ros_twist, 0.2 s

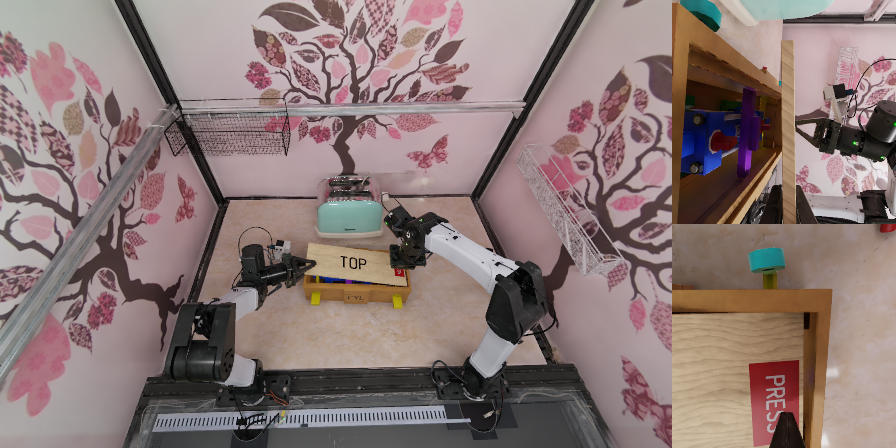R 314 -144 134, 16 -2 -99, -7 -100 1, 0. L 314 145 155, 36 -91 -19, 8 -17 98, 6. Camera -128 71 888, 64 -1 -77, -2 -100 -1

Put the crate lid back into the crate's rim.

right_twist: {linear: {x: 0.002, y: 0.002, z: -0.028}, angular: {x: 0.00, y: 0.00, z: 0.00}}
right_gripper: {position: 0.000}
left_twist: {linear: {x: -0.003, y: -0.003, z: -0.012}, angular: {x: 0.01, y: -0.12, z: -0.02}}
left_gripper: {position: 0.000}
